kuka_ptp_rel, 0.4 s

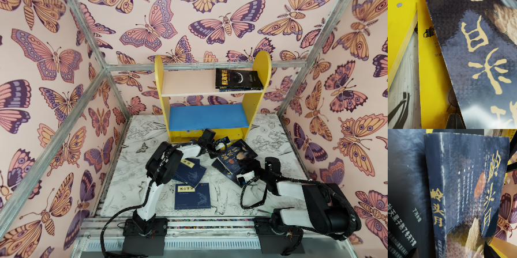R joints 4 77 12 27 -24 -108, 293 -210 46, 69 46 -56, 47 31 83, 55. L joints -39 126 83 -5 20 30, 395 -84 47, 28 -66 -69, -95 -28 -12, 0. Camera -126 66 883, 64 1 -77, -1 -100 -2

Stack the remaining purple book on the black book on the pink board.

R: PTP_REL {A1 3.19, A2 5.08, A3 4.62, A4 1.15, A5 2.46, A6 2.06}
R: GRIP(55.7)
